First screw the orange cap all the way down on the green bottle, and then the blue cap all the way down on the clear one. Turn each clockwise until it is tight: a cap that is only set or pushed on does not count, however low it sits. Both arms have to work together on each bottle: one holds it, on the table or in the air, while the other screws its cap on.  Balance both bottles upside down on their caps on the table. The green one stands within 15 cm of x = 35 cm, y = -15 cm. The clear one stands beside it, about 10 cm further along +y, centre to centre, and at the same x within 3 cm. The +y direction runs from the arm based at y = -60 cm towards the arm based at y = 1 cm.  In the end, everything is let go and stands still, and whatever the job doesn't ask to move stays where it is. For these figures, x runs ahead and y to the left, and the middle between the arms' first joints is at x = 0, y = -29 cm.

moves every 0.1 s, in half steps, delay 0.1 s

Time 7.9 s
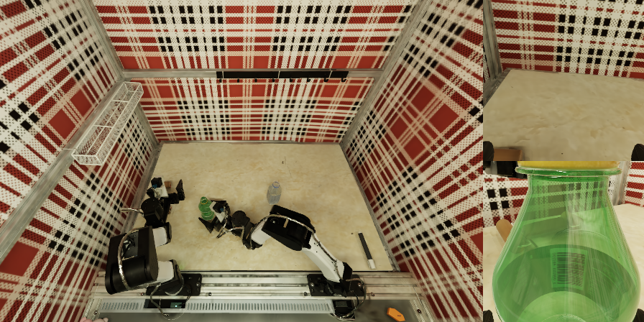C551 R465707349413505548548500588076 L428683372499508600600494502094

R500498500500500500460
R500500500500500500460
R500500500500500500460
R500500500500500500460
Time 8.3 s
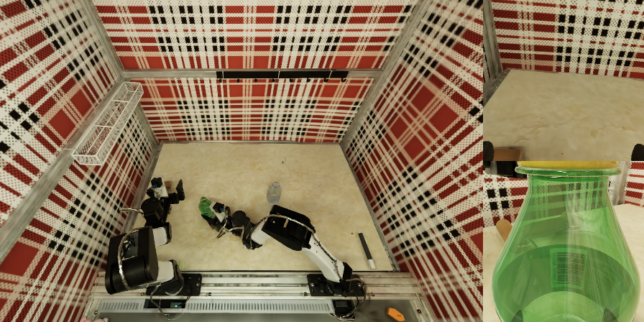C551 R465707349413505548548500587055 L428683372499508600600494502094

R500500500500500500460
R500478500 L505504497494498499500
R500458500 L512506492489494495500
R515438514512500494490 L522516484478488489500
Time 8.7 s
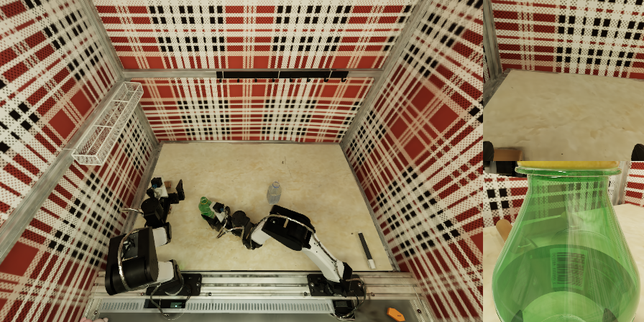C551 R465707349413505548548500587055 L428682372498508600600494502094

R529416527523500489490 L531530480467482482500
R545404539536500484490 L532550474454476475500
R556406552543500481490 L527566471445470473500
R560418554546498478490 L524578466439468472500
